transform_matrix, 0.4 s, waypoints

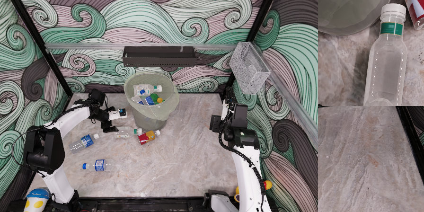R 299 -352 277, 73 -13 -67, -18 -98 0, 68. L 399 159 126, 23 -44 -87, -97 -14 -19, 88. Camera -128 -64 881, 65 -1 -76, -1 -100 1
right matrix: 0.664 -0.176 0.727 0.299 -0.120 -0.984 -0.129 -0.352 0.738 -0.001 -0.675 0.277; gripper: 0.068
left matrix: 0.036 -0.972 0.234 0.399 -0.888 -0.138 -0.438 0.159 0.458 -0.192 -0.868 0.126; gripper: 0.088

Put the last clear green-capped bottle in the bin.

right matrix: 0.651 -0.139 0.746 0.298 -0.088 -0.990 -0.108 -0.350 0.754 0.004 -0.657 0.279; gripper: 0.069
left matrix: -0.005 -0.991 0.136 0.380 -0.888 -0.058 -0.455 0.154 0.459 -0.123 -0.880 0.121
